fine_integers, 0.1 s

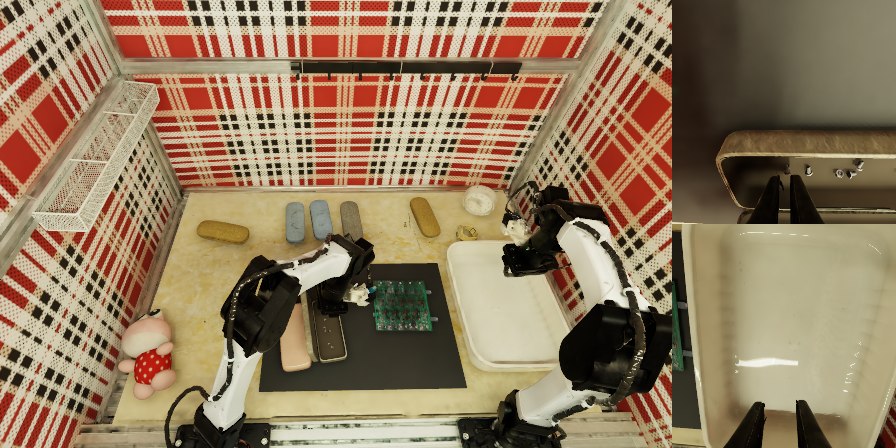R 314 -361 174, 16 2 -99, 9 -100 0, 20. L 292 86 30, -4 21 -98, -99 -14 1, 9. Camera -128 80 895, 64 -3 -77, -2 -100 1
31376,-36079,17435,-31193,-1435,-2484,1953,29198,8621,3002,-22621,19657,2527,913

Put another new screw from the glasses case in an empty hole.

31380,-36056,17435,-31171,-1449,-2513,1992,29043,8742,2483,-22621,19652,2530,864
